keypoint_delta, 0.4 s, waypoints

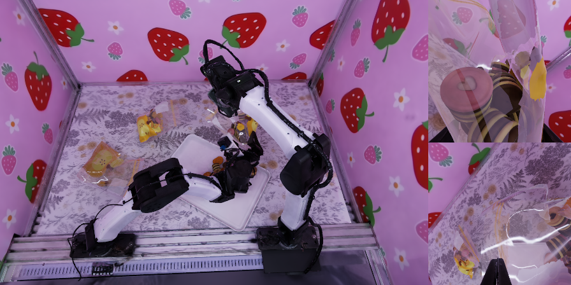R 42 649 586, -4 80 60, 70 45 -55, 2. L 121 758 509, 14 -2 99, 71 -69 -11, 77. Camera 913, 1 84 54, 100 -2 0

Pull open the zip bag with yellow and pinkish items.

R507496496497502497490499502 L501499498475531505526472497
